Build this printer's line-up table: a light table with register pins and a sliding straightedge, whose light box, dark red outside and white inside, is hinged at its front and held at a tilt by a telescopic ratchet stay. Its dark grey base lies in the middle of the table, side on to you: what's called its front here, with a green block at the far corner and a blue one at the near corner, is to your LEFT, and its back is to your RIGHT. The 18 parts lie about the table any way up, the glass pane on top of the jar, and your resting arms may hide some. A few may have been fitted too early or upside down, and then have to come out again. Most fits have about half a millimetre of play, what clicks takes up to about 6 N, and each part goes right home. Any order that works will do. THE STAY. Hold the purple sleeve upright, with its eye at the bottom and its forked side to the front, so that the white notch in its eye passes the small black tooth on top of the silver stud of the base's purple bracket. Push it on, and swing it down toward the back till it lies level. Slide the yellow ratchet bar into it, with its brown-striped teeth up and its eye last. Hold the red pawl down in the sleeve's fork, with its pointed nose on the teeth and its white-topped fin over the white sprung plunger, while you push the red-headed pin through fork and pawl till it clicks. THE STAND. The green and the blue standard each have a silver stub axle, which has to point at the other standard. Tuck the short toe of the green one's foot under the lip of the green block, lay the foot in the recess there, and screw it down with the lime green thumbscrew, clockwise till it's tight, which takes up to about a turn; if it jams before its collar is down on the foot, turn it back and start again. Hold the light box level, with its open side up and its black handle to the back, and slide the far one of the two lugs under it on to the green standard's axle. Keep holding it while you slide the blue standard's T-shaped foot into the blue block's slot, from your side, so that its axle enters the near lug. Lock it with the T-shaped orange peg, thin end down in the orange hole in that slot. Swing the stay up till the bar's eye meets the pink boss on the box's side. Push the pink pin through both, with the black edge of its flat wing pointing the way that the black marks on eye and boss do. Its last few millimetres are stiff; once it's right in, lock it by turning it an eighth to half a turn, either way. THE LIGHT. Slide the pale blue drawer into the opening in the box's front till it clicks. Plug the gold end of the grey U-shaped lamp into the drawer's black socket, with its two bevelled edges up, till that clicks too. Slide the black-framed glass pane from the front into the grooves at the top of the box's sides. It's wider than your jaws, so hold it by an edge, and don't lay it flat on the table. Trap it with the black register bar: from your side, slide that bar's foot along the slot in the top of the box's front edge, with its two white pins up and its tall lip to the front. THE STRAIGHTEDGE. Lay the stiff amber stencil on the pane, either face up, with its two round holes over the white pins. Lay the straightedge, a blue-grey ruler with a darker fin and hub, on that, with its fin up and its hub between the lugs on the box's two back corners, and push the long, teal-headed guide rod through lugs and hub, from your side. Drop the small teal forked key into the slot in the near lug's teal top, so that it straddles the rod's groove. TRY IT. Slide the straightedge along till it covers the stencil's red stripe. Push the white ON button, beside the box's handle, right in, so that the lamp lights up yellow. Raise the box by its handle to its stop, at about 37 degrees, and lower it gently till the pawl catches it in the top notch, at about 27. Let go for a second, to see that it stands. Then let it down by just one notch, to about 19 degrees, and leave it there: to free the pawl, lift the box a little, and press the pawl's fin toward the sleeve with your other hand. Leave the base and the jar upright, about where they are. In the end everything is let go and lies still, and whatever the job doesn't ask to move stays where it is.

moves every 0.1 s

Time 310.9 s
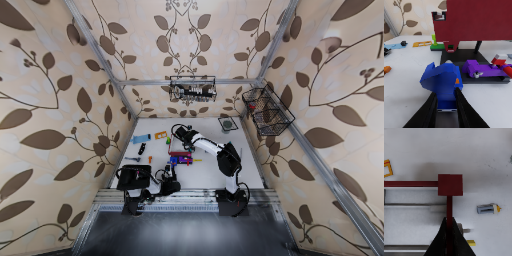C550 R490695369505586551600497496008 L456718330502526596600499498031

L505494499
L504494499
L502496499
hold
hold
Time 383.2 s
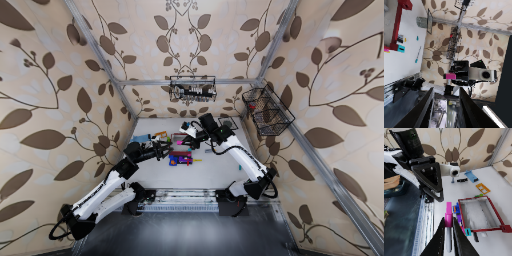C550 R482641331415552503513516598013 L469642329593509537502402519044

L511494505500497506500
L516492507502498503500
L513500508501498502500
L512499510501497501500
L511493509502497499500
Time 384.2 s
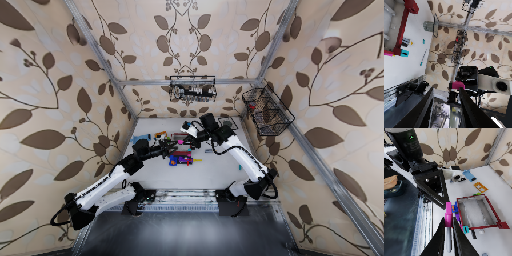C550 R484641332415553506516515598013 L476646333590517539509403522044

R497499496 L514482503504501495500
R496499495498497502490 L515481503505501495500
R494499494498497502490 L513480502504501495500
R493498493498496503490 L511480500504502495500
R492498491498495503490 L510479498504503494500
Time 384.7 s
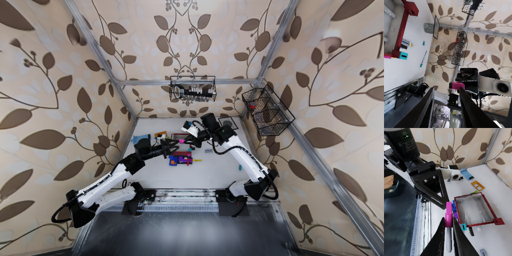C550 R485641334416554509519514597013 L477646335590518541509403522044

R491498491498494503490 L509479498504503494500
R491498491498494503490 L509479498505503494500
R491497491498494503490 L509479498505503494500
R491498491498494503490 L509479498505503494500
R491498491498494503490 L509479498504503494500
R491497491498494503490 L502478494505503494500
R491497491498494503490 L495478491505503494500
R491498491498494503490 L490479490504503495500
R491498492498495503490 L488482488503503496500
R494499497499497502490 L487488491502502497500
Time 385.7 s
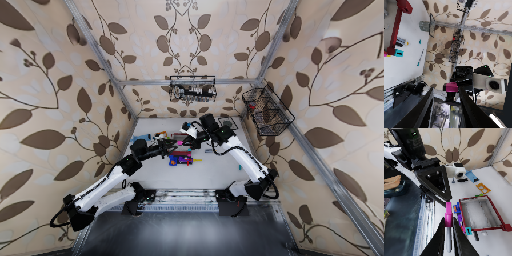C550 R483640330414551502512516598013 L474642332591513540506402519044

R499502504 L493495493
R501503507 L494498495
R502503507500503498490 L495501495
R502503506500503498490 L493501495
R502502505 L492500495
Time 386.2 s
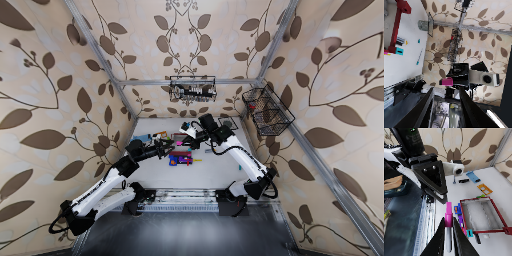C550 R482641330414551501511517598013 L471640331591512539505402518044

R502500504 L492501495
R502500503 L495503496
R501499501 L498504497
R501499501 L500504498
L500503499
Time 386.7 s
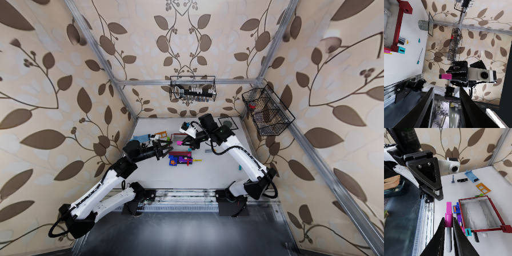C550 R482641331415552503513516598013 L469640329592512538505402518044

R501498500 L500502500
R501498499
R501498499
hold
hold
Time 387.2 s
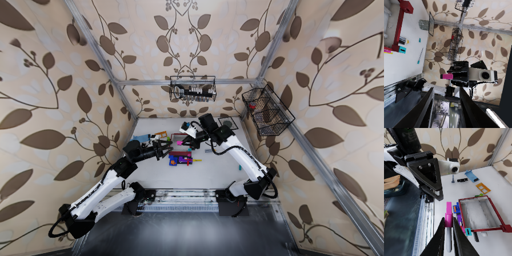C550 R482641331415552503513516598013 L469641329592512538505402519044

hold
hold
L502503501502500497500
L504505502505501494500
L511502504505501494500
L516491506505501494500
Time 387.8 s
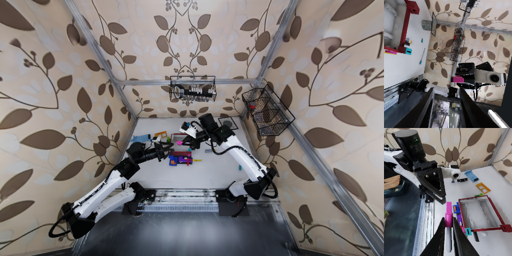C550 R483641331415552503513516598013 L470646330592512537505402518044

L519482508506500494500
L518483508504500494500
L515483509504499495500
L509481506504498495500
R498498498 L508479504504498494500
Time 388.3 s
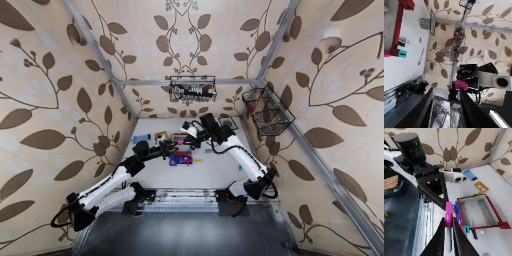C550 R484641332415553505516516597013 L476648333592512537505402518044

R497498496 L509478503504499494500
R497498496 L511479504504499494500
R497499495500497502490 L513478504504500494500
R496498495500497502490 L514476503505501494500
R495498493500496502490 L512475501505502494500
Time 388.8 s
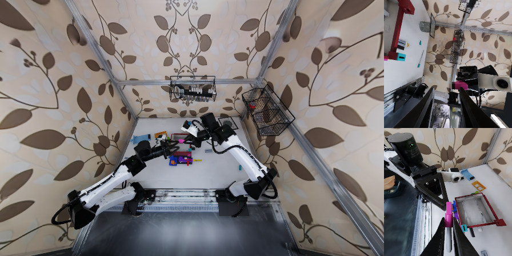C550 R485641334416554508519515597013 L477648335591512540505402518044

R493498490499495502490 L510475498505502494500
R492497489499494503490 L509474496505503493500
R492497488499494503490 L509474495505503493500
R492497488499494503490 L509474495505503493500
R492497488499494503490 L509474495505503493500
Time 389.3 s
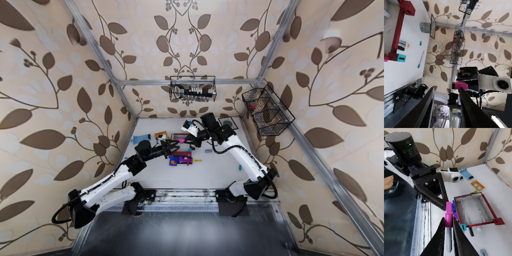C550 R485642334417554509520515597013 L477648335591512541505402519044

R492497488499494503490 L509475496505504494500
R492497488499494503490 L509475496505504494500
R492497488499494503490 L502474492505504493500
R492497488499494503490 L494473489505504493500
R492497488499494503490 L490476487505504494500
R493497489499494503490 L487479486504503495500
R496499494499496502490 L487486489502502497500
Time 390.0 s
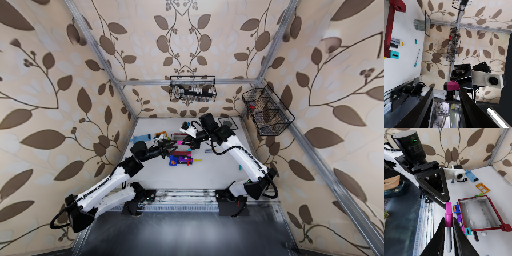C550 R482640330414552503513517598013 L474643332592506539501401514044

L492495493
R503503505 L494500495
R503504506501503499490 L495501495
R503504506501503498490 L493500495
R503504505501502498490 L492500495
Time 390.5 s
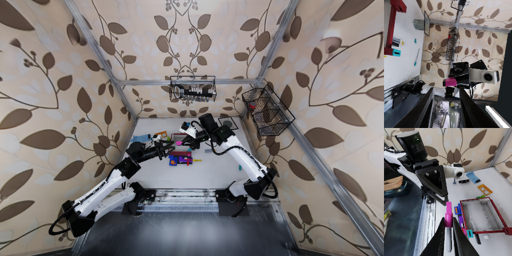C550 R482640330414551501511517598013 L471642331592506538501401514044

R503503504 L492500495
R502503503 L494501496
R502503502 L497501497
R502502502 L499501498
R501502501
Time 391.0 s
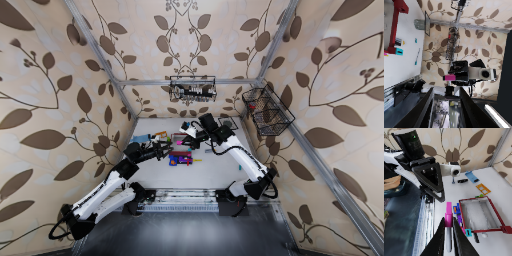C550 R482640331414552503513516598013 L469642330592506538501401514044

hold
hold
hold
hold
hold
